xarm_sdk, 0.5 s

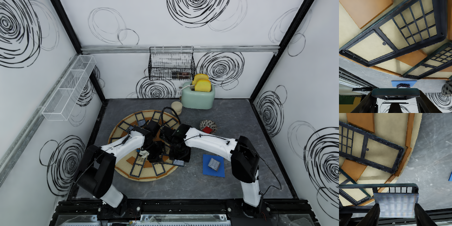R 213 17 101, -1 0 -100, -17 -99 0, 51. L 228 103 89, -8 -47 -88, 99 -16 -1, 54. Camera -123 66 885, 64 0 -77, 0 -100 0
right.set_servo_cartesian([213.0, 17.3, 101.5, 179.9, 0.6, -9.9])
right.set_gripper_position(454)
left.set_servo_cartesian([228.0, 102.7, 89.4, -179.6, 28.2, 80.9])
left.set_gripper_position(480)

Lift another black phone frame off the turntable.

right.set_servo_cartesian([214.3, 16.0, 96.2, 179.7, 0.2, -9.2])
right.set_gripper_position(411)
left.set_servo_cartesian([228.2, 102.5, 89.4, -179.5, 28.2, 80.9])
left.set_gripper_position(382)
